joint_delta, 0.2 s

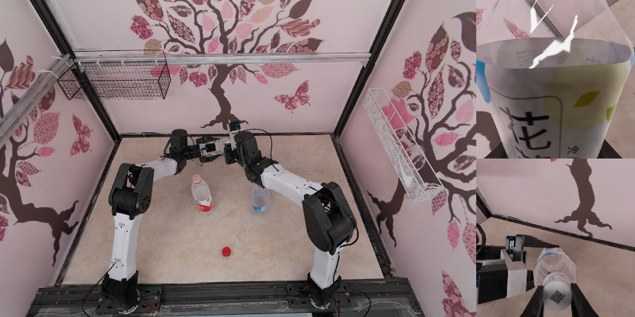R joints 33 104 78 3 7 8, 473 -24 222, 83 39 -39, 39 -92 -9, 29. L joints -16 135 93 23 49 56, 548 28 130, 41 -89 -22, -73 -18 -65, 59. Camera -141 -46 881, 64 -1 -77, -2 -100 -1

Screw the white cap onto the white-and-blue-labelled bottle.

R522506513481577651489 L489488498515512496489
